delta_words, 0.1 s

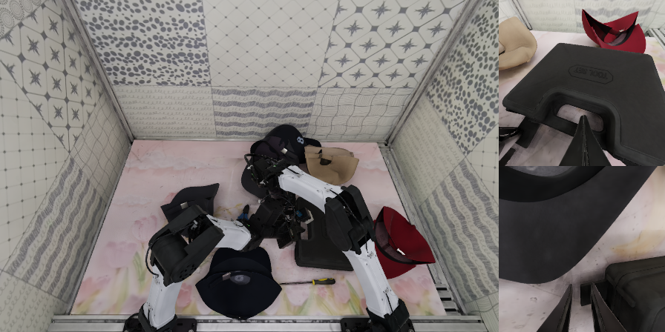R 139 858 500, 25 96 14, 97 -24 -10, 26. L 182 827 392, 84 50 21, 22 4 -97, 0. Camera 884, 1 78 63, 100 -1 0

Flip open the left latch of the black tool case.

R left 4 up 27 near 3 tipaway 1 tipleft 3 close 1 L left 9 down 28 near 7 tipnear 3 tipleft 4
